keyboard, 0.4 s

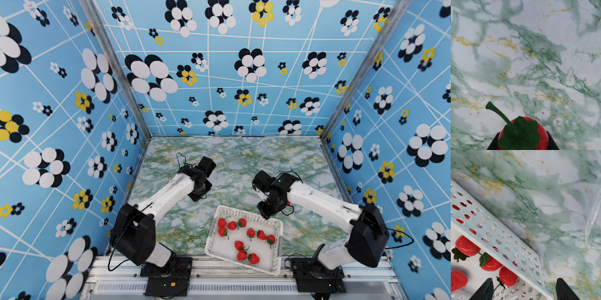R 188 784 299, -1 100 1, 86 0 52, 55. L -115 780 388, -5 97 24, 71 -14 70, 35. Camera 900, 0 77 64, 100 0 0

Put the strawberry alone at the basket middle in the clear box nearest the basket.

R> a94 f16 s70 q2 j1 L> d24 f20 w126 i3 q13 l9 x6
